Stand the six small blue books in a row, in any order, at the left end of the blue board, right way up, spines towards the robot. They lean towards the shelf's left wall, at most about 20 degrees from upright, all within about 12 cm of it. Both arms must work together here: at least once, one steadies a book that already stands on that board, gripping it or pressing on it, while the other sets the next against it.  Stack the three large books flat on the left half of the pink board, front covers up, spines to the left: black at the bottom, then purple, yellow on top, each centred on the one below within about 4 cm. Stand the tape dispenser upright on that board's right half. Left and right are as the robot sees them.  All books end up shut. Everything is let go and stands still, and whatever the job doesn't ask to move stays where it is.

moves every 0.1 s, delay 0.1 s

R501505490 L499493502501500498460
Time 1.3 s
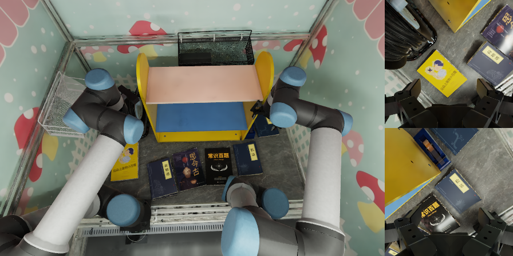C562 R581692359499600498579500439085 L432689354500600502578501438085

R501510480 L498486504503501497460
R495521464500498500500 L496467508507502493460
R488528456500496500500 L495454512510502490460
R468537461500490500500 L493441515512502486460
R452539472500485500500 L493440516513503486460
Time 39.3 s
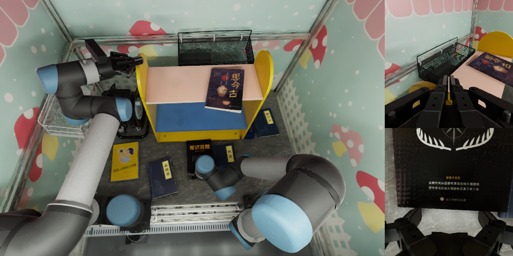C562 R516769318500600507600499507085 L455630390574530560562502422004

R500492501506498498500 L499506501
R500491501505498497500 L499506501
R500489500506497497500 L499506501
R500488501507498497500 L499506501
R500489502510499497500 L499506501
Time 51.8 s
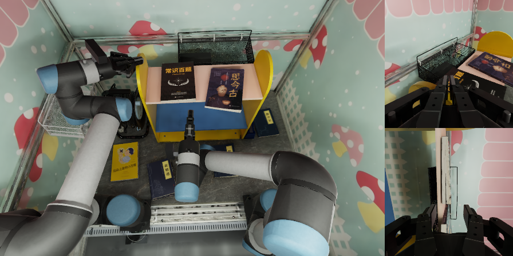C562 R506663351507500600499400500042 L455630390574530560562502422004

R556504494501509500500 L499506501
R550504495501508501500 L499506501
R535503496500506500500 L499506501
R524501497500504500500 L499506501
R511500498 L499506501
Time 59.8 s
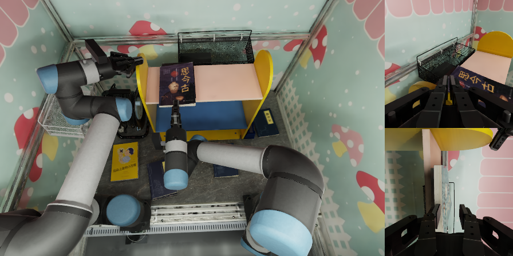C562 R487658362496500600499400500030 L455630390574530560562502422004

R501498519 L499506501
R500499513 L499506501
R500499509 L499506501
R500500504 L499506501
R500500503 L499506501
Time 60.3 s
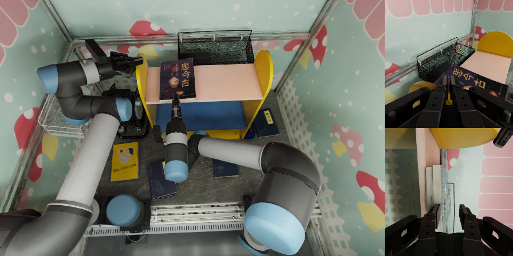C562 R487657368496500600499400500030 L455630390574530560562502422004

L499506501
L499506501
L499506501
L499506501
L499506501
L499506501
R500500492 L499506501
R500500484 L499506501
R500502464 L499506501
R500502450 L499506501
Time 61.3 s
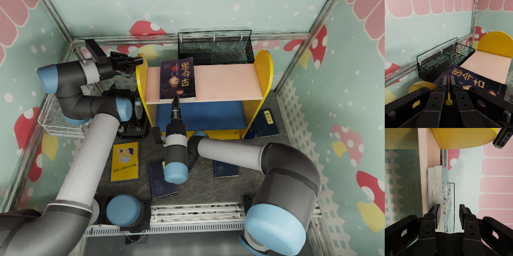C562 R487658363496500600499400500030 L455630390574530560562502422004

R501511444495502506540 L499506501
R502518449491505511540 L499506501
R502526464486507518540 L499506501
R503523477487507516540 L499506501
R503525486485507519528 L499506501
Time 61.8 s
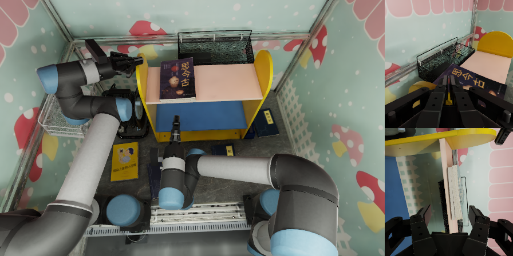C562 R488667344502515599516402514070 L455630390574530560562502422004

R504522487488506515515 L499506501
R503530486483509521500 L499506501
R503524489487507516500 L499506501
R503535486480511525500 L499506501
R502543484477513528500 L499506501
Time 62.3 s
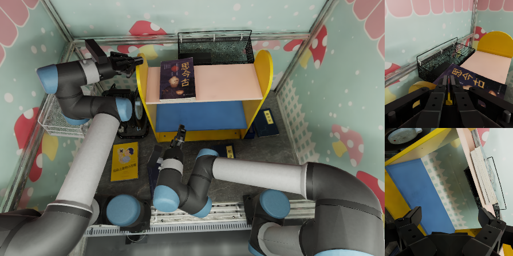C562 R489679339507539592542415533085 L455630390574530560562502422004

R501553481471518535500 L499506501
R498551483473522533500 L499506501
R495548484476525531500 L499506501
R491546487479531527500 L499506501
R489545488481534524500 L499506501
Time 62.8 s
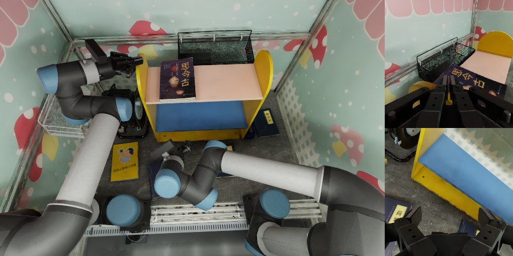C562 R488701332506574567583459538085 L455630390574530560562502422004

R486544490481540520500 L499506501
R484543490482541518500 L499506501
R482543491482543516500 L499506501
R482543491483543516500 L499506501
R481542491482543516500 L499506501
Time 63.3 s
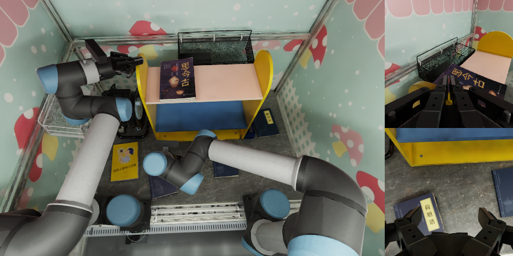C562 R480723327513594532598493480085 L455630390574530560562502422004

R479542490483542516500 L499506501
R475539488485539514500 L499506501
R471538485488538512500 L499506501
R465535481491534509500 L499506501
R461533478494532507500 L499506501
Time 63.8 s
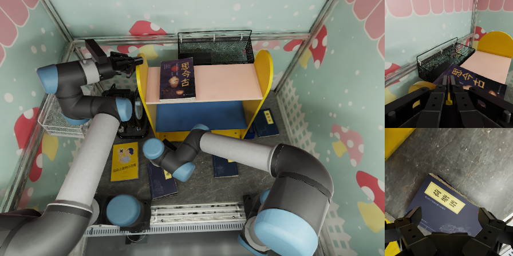C562 R469741321503600503568500427085 L455630390574530560562502422004

R455530474497528504500 L499506501
R451529472499526502500 L499506501
R453525473500522500500 L499506501
R457522475500520500500 L499506501
R470515482500514500500 L499506501
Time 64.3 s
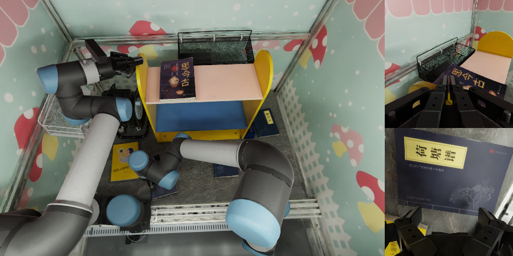C562 R449753309501600500534500406085 L455630390574530560562502422004

R479511487500509500500 L499506501
R492504494500503500500 L499506501
R496502497 L499506501
L499506501
L499506501
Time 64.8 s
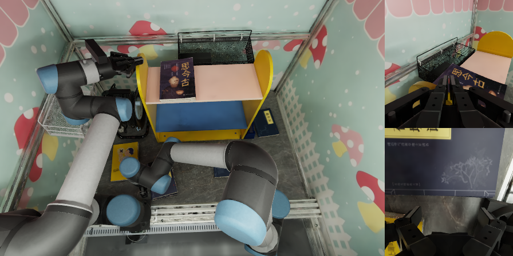C562 R444756306501600500527500404085 L455630390574530560562502422004

L499506501
L499506501
L499506501
L499506501
R500503498 L499506501
R500507497 L499506501
R501518494 L499506501
R501527492 L499506501
R502531491 L499506501
R501528492 L499506501
R502520495 L499506501
